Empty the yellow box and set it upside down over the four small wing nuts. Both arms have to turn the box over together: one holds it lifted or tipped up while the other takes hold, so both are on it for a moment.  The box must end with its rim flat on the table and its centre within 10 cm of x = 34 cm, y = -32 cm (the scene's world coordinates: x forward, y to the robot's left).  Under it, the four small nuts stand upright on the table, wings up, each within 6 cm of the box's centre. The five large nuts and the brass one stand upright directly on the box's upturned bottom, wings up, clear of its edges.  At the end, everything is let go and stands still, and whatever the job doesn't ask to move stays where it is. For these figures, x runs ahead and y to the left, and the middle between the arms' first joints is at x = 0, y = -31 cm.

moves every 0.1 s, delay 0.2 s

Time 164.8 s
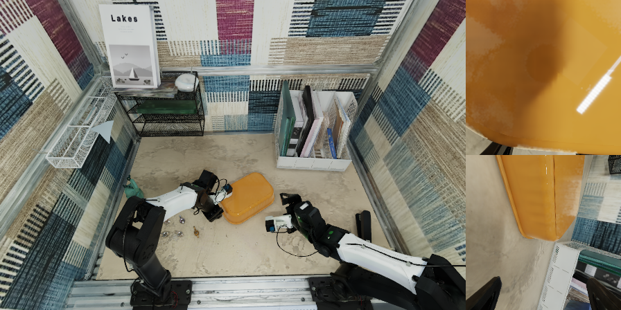C551 R545700346470554579482416551088 L478721349525595517559499419060

L499500500500500501492
L499500500500500500492
L499500500500500500492
L499500500500500500492
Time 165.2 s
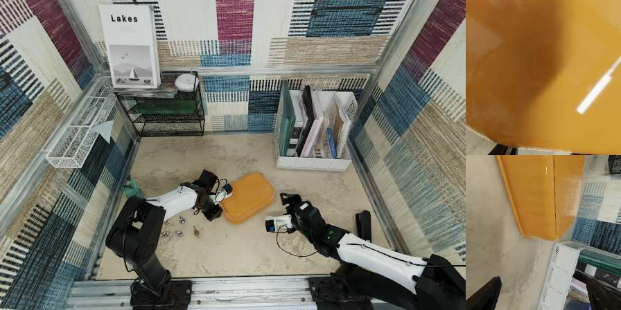C551 R545700346470554579482416551088 L478721349525595517559499419050

L500500500500500500492
L500500500500500500492
L500500500500500500495
L500500500500500500495
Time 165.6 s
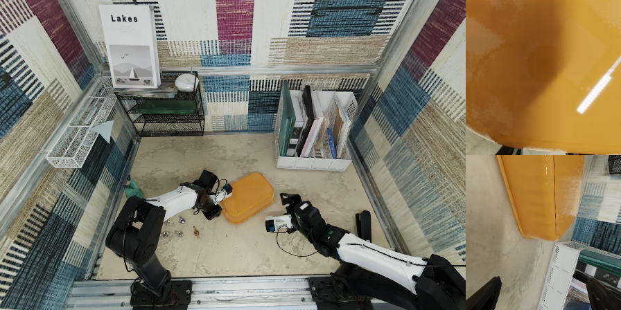C551 R545700346470554579482416551088 L478721349525595517559499419042

L500500500500500500506
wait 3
L499481499
L498462497
L499439497
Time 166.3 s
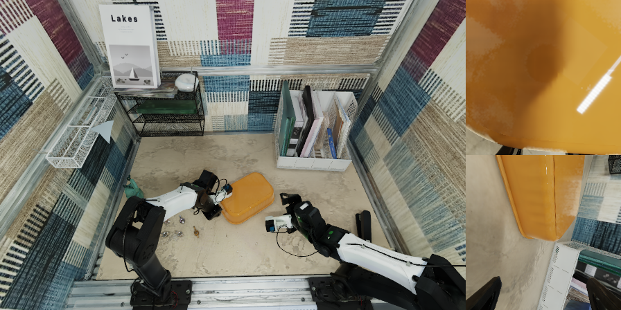C551 R545700346470554579482416551088 L478721349525595517559499419042

L501420502503501499500
L514423509503502499500
L524437510
L540465513497503502500
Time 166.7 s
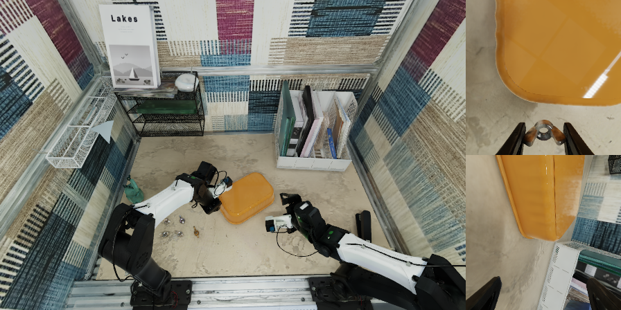C551 R545700346470554579482416551088 L479702351526595519558501419042

L550488518495502503500
L554502522495500503500
L555502527497498503500
L556495531499497501500
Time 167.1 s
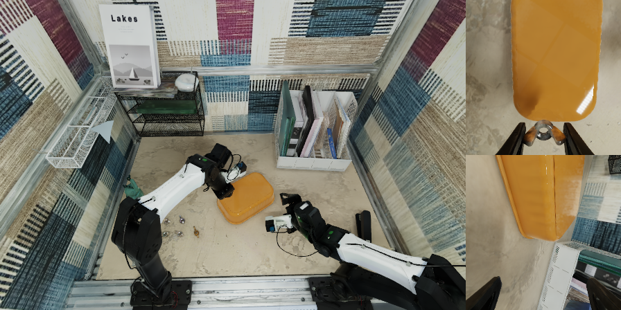C551 R545700346470554579482416551088 L494694357527595517553500415042

L557491533501497500500
L556494531
L555499529499498501500
L535515517498498502500
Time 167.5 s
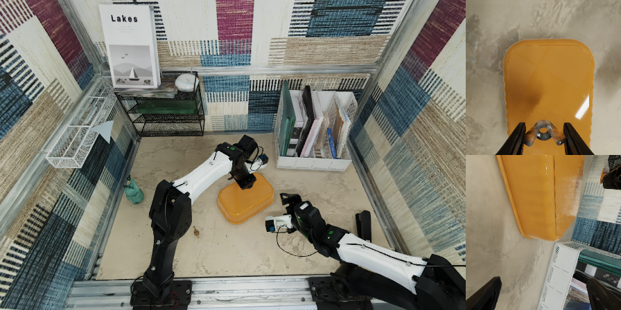C551 R545700346470554579482416551088 L517694370527595516551500414042

L514529505498497503500
L495531494496496505500
L497520500500496502500
L504501507504497498500
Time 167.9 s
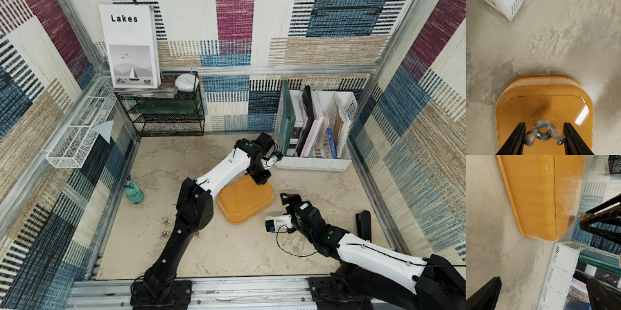C551 R545700346470554579482416551088 L525704372523597511551498414042

L504498507504498498500
L503498506503498498500
L502498504503498499500
L502498503502498499500
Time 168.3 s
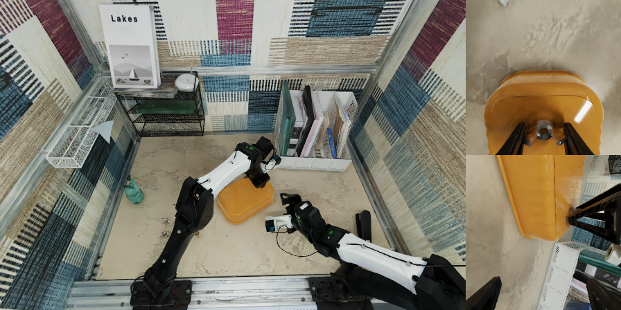C551 R545700346470554579482416551088 L525705373524596513551498414042

L501498503502498499500
L501498503
L500498502
hold
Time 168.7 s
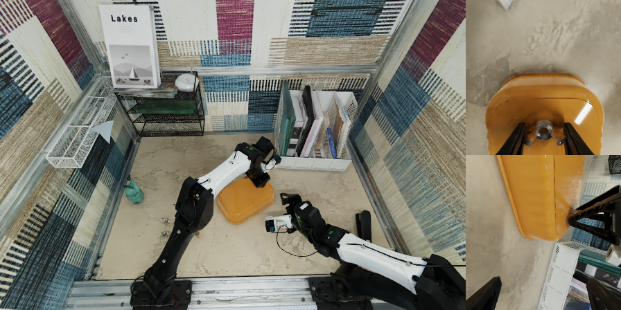C551 R545700346470554579481416551088 L526705374525596514552499414042

hold
hold
L500498500501499500514
L500498500501500501514
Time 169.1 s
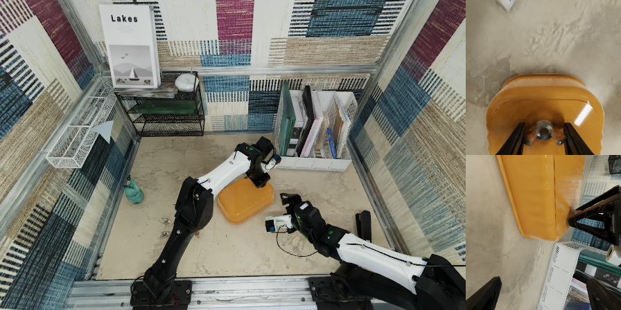C551 R545700346470554579481416551088 L526705374526596514552499415042

L500486500500500500510
L502473500
L488468489
L472475476499502500500
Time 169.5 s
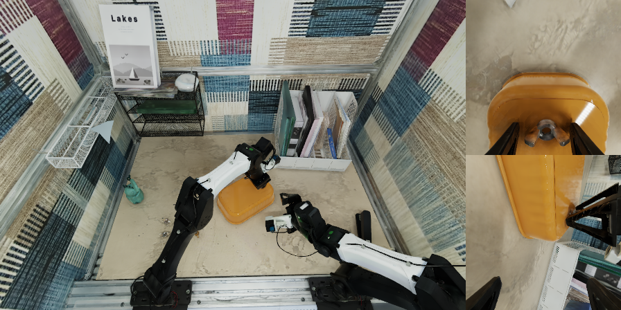C551 R545700346470554579481416551088 L525704375525596516553500415055

L453488460497503502500
L449483461500504499500
L449480467504504495500
L450482470505504494500
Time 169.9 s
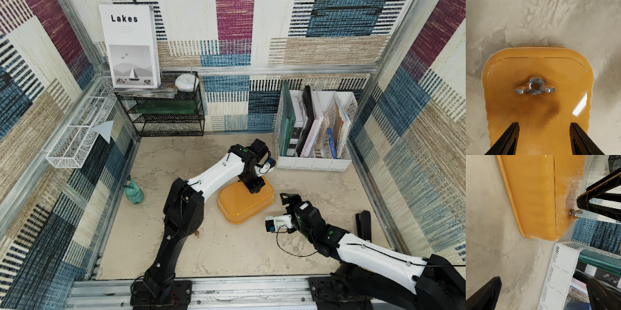C551 R545700346470554579481416551088 L515701364521597511552499415055

L452487469504505494500
L454490467503506495500
L453492466503507495500
L452492464502507496500
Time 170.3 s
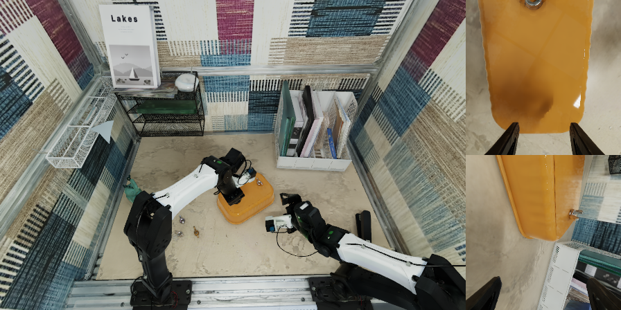C551 R545700346470554579481416551088 L496697351522597513552500415055

L451493462502507496500
L452493461501507496500
L451500458500508497500
L451505457498509497500
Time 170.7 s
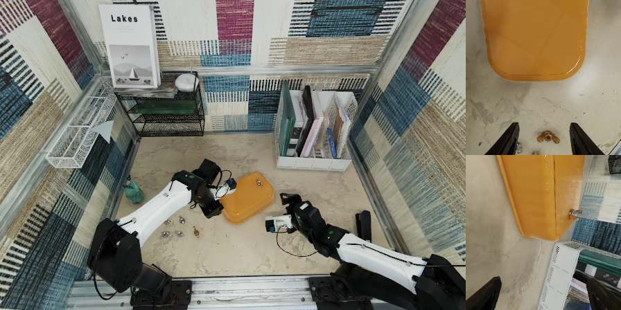C551 R545700346470554579481416551088 L476696338524596516550502414055

L465520464497508498500
L479531473497508498500
L495541484497508498500
L502542495499507497500
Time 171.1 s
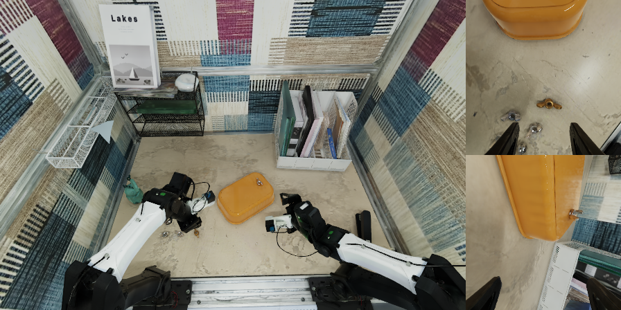C551 R545700346470554579481416551088 L461699328524596516550502413055

L505525504502504496500
L506510508503503495500
L507498509503502495500
L506497506502502495500
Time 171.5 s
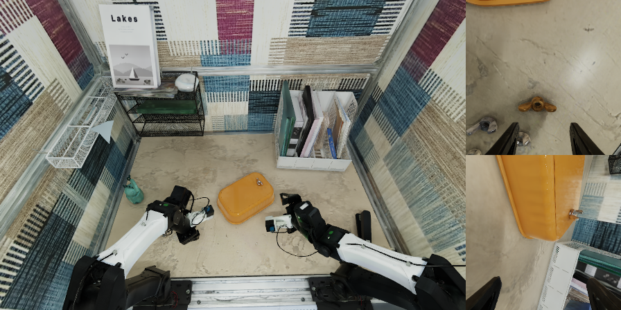C551 R545700346470554579481416551088 L459712323523597511546499411055

L505498502500502496500
L504498500499502496500
L504499499499502497500
L503499499
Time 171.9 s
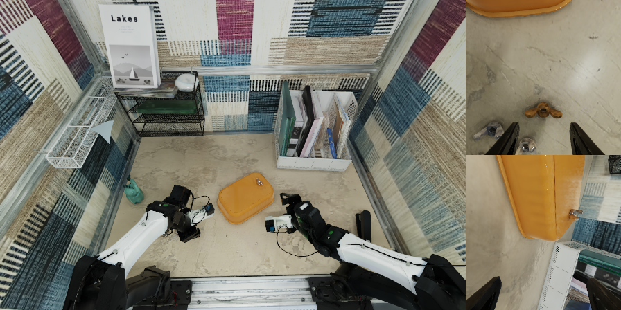C551 R545700346470554579481416551088 L460712326526596514545501411055

L502499499
hold
hold
hold
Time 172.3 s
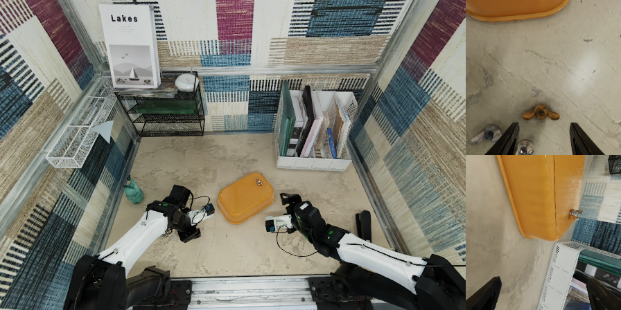C551 R545700346470554579481416551088 L461712325528595513544499410055

hold
L498504502500500501522
L497509504500500501522
L497513504500500501511
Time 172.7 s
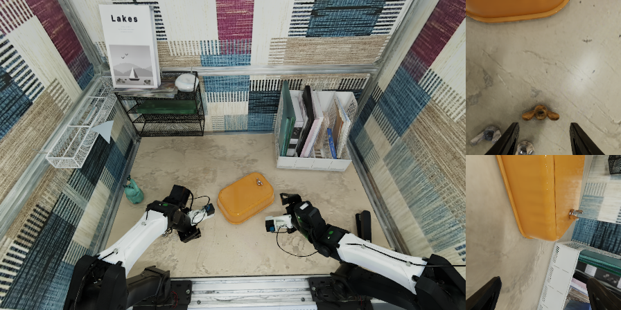C551 R545700346470554579481416551088 L461712325528595512544499410065

L498515504
L499518501
L499519500
L499519501
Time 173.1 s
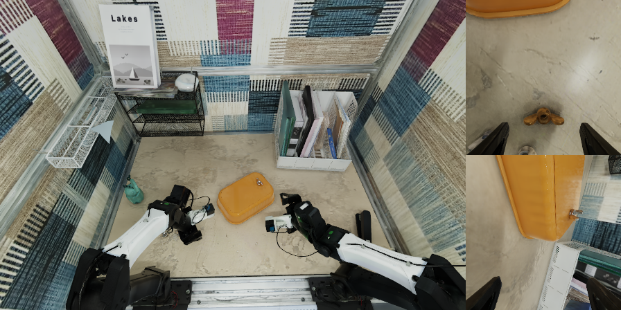C551 R545700346470554579481416551088 L461715326528595511544498410077

L499518502
L499513502
L499508502
L499504502
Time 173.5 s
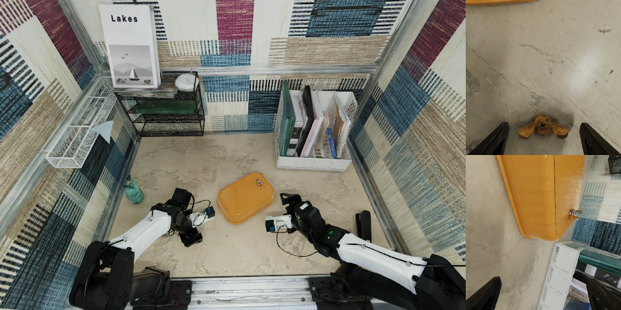C551 R545700346470554579481416551088 L461720326528596511543498410077

L499503500
L499504499
L499504498
L499503498
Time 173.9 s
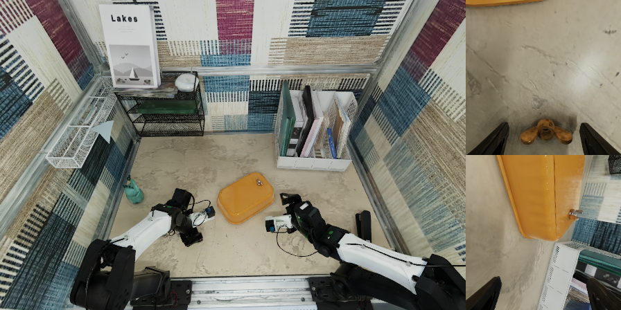C551 R545700346470554579481416551088 L461720327528595512543499410077

L499502498
hold
hold
L499500500500500500495
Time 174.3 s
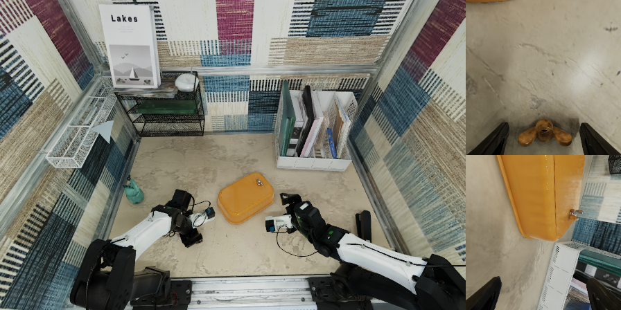C551 R545700346470554579481416551088 L461721326528595512543499410077

L499500500500500500495
L499500500500500500492
L500500500500500500492
L500500500500500500492
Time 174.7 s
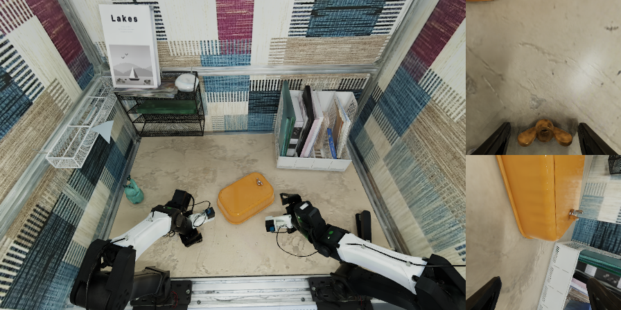C551 R545700346470554579481416551088 L461721326528595512544499410071

L500500500500500500492
L500500500500500500492
L500500500500500500492
L500500500500500500492
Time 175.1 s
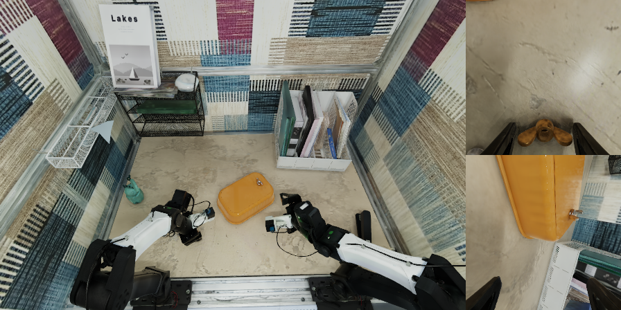C551 R545700346470554579481416551088 L460721326528595512544499410058

L500500500500500500492
L500500500500500500495
L500500500500500500506
hold
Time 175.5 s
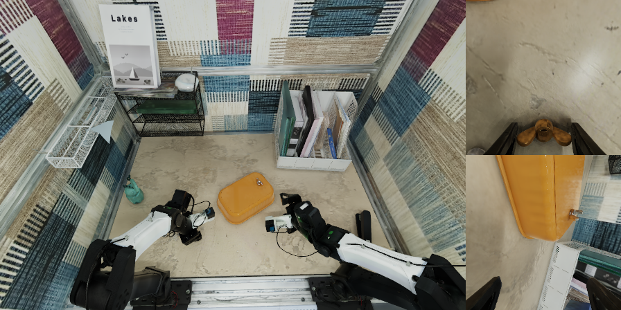C551 R545700346470554579481416551088 L460721326528595512544499410057

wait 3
L499481499
L499463497
L499441498500499500500
L500427501501498500500
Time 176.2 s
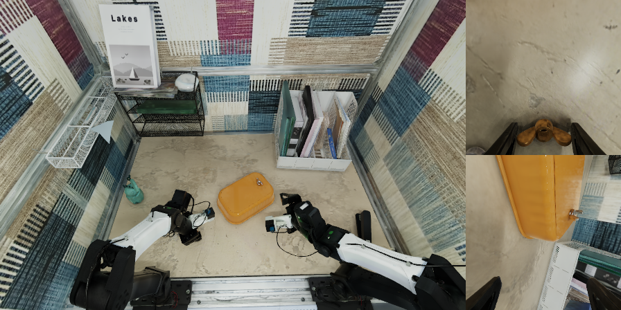C551 R545700346470554579481416551088 L460719325527596511544498410057

L509433504499497500500
L518444505495497501500
L534468513493496502500
L544486523493495502500
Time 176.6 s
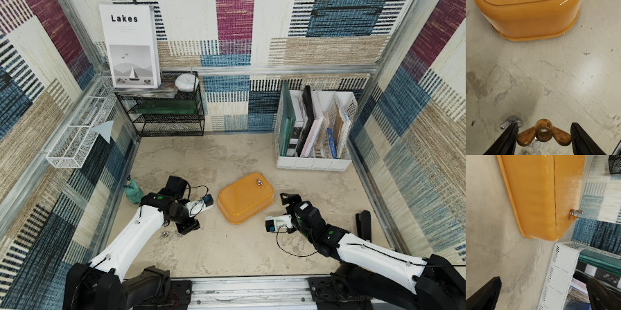C551 R545700346470554579481416551088 L462699330529594518544503410057

L549498531495493502500
L551498539498492502500
L554493546502492500500
L557490550504492499500
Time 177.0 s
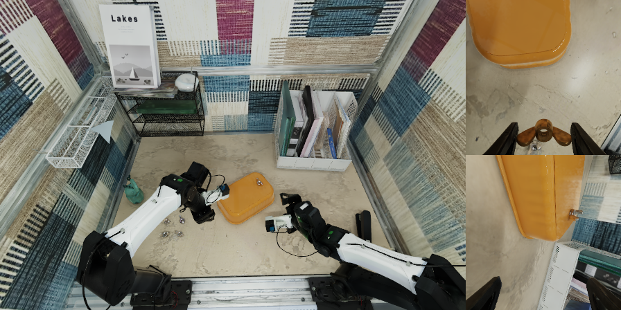C551 R545700346470554579481416551088 L476695336527596509543497410057

L557491549504492499500
L557492547504493499500
L557493545503493499500
L556494543502493500500
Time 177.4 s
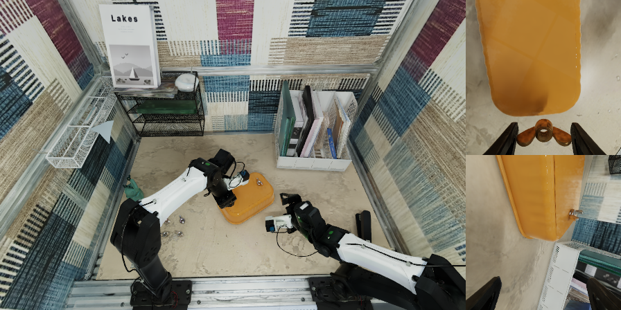C551 R545700346470554579481416551088 L497695353526596512547498412057

L554498540501494501500
L552503537500494502500
L533517521499495502500
L515529507498496503500
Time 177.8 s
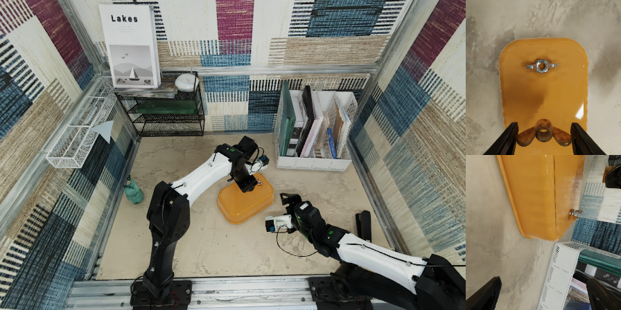C551 R545700346470554579481416551088 L514694367528595516550500413057

L500530497498497503500
L501524501
L505513504502498500500
L506504506503498499500
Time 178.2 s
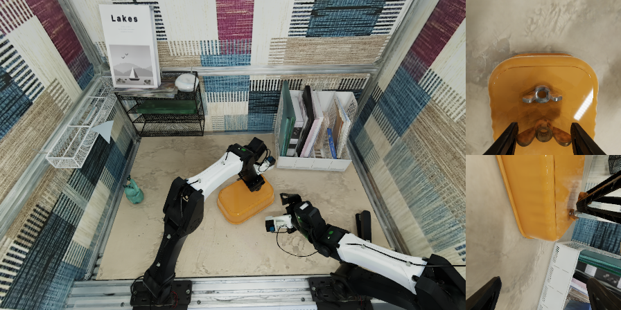C551 R545700346470554579481416551088 L519703369525596513551498414057

L506500506503498499500
L505501505502498500500
L504501503
L504501503
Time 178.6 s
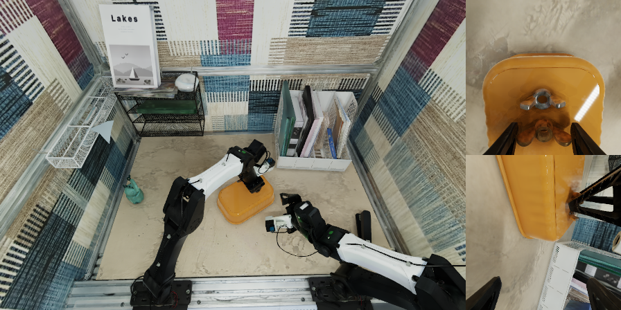C551 R545700346470554579481416551088 L519704369525596513551498414057

L504501503
L504501502
L504499502
L503499501
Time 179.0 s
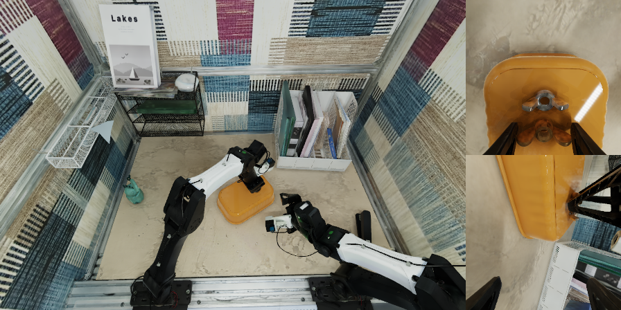C551 R545700346470554579481416551088 L519705370524596514553499415057

L502499501
hold
hold
hold
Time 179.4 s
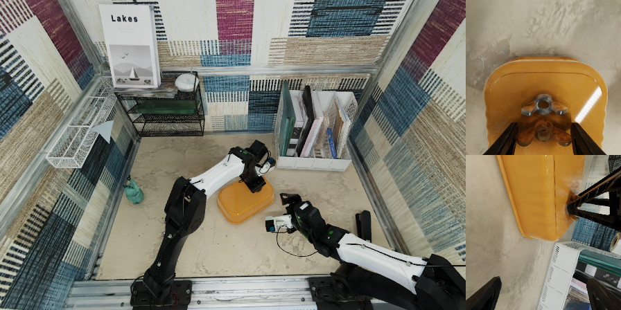C551 R545700346470554579481416551088 L520705370525596515553500415057

hold
L500499500500500499514
L500499500500500499514
L500488500500500499510
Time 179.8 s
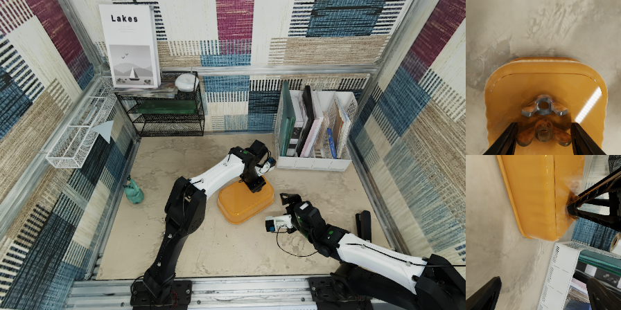C551 R545700346470554579481416551088 L520705370525596515553500415061

L499478499
L483472492
L464475483499499501500
L442484471497498502500
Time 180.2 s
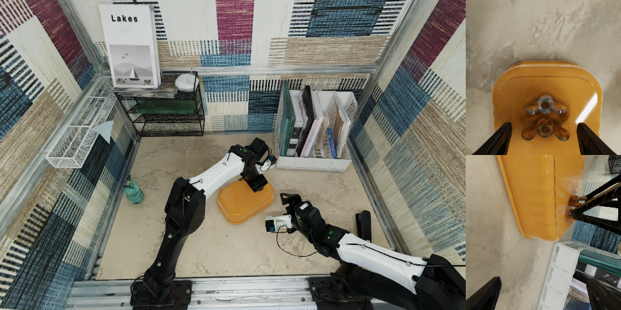C551 R545700346470554579481416551088 L521701371526595517553501415070

L431483470
L429482474501498498500
L433485477503500497500
L436490476503501497500
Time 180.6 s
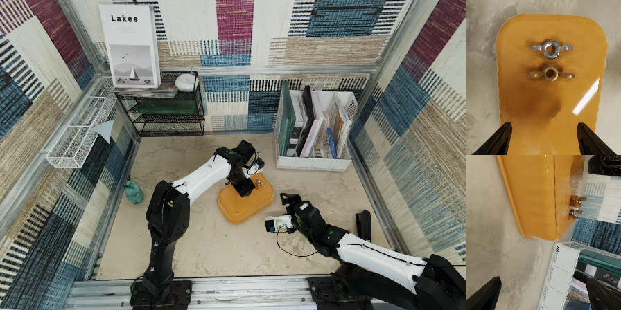C551 R545700346470554579481416551088 L501698362522597514557499418070

L438493474503502497500
L438494472502502497500
L438495472502502497500
L438495471502503498500
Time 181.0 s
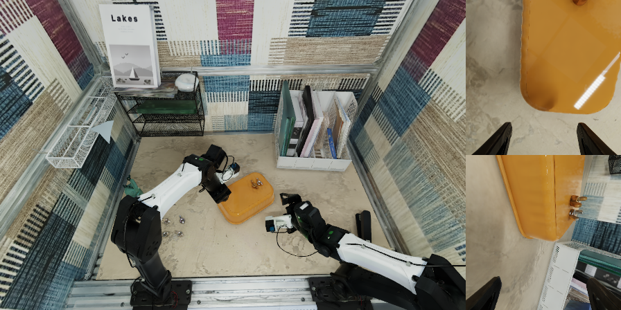C551 R545700346470554579481416551088 L479696355522596516560499420070

L438497469501504498500
L439502466500504498500
L440507463499505498500
L457522466498506498500
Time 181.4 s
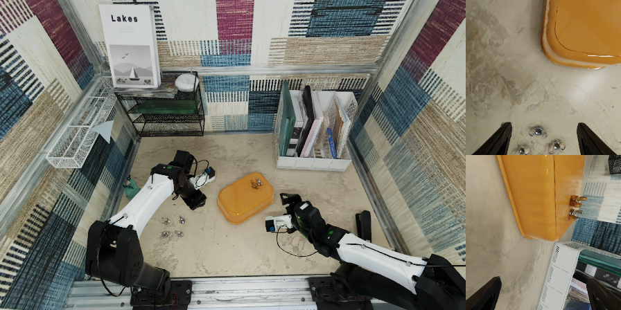C551 R545700346470554579481416551088 L460695350522595520563501422070

L474534472498507498500
L493543481498508498500
L501545490501507497500
L502530498502504497500
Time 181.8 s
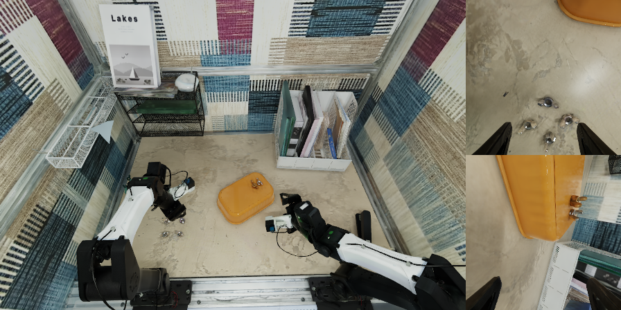C551 R545700346470554579481416551088 L444702341522596517564499423070

L502516501503503497500
L502504502503502497500
L502502499502502497500
L502502495500501497500
